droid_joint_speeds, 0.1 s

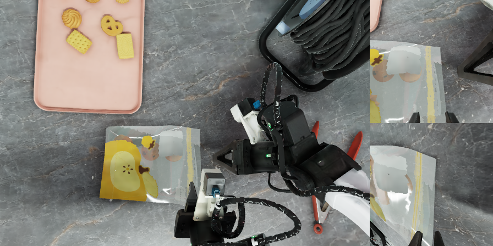R joints 31 103 63 -29 -33 34, 285 -36 55, -2 60 -80, 2 -80 -60, 13. L joints -69 90 56 -31 -39 -56, 224 24 103, 69 -7 -72, -6 -100 4, 24. Camera 293 209 854, 8 -21 -98, -1 -98 20

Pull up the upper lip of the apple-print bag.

[-0.01, -0.03, -0.02, 0.03, -0.01, 0.02, 0.87, -0.07, 0.15, 0.15, -0.13, -0.05, -0.14, 0.76]
